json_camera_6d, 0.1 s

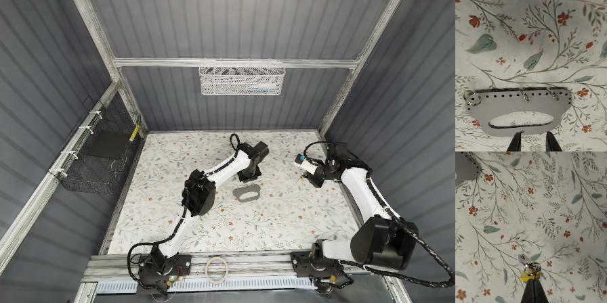R 348 108 834, -29 22 93, 56 -75 35, 1. L 101 139 910, 8 54 84, 96 -27 9, 22. Camera 876, 1 -63 -78
{"right": {"position": [0.348, 0.108, 0.834], "rotation": [-0.775, -0.625, -0.093, 0.561, -0.748, 0.355], "gripper": 0.001}, "left": {"position": [0.101, 0.139, 0.910], "rotation": [-0.274, -0.796, 0.540, 0.959, -0.271, 0.087], "gripper": 0.022}}

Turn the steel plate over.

{"right": {"position": [0.345, 0.108, 0.828], "rotation": [-0.768, -0.632, -0.102, 0.559, -0.740, 0.375], "gripper": 0.000}, "left": {"position": [0.099, 0.150, 0.921], "rotation": [-0.280, -0.792, 0.543, 0.959, -0.258, 0.118], "gripper": 0.023}}
